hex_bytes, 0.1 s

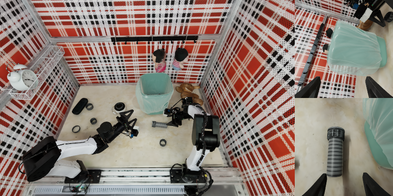R 135 823 464, -67 73 13, 11 -8 99, 63. L -95 677 413, 68 1 73, 17 97 -18, 72. Camera 890, -1 78 63, 100 2 0

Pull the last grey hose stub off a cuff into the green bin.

80780A7FE8008008005AF7FB80281B8008008003FC
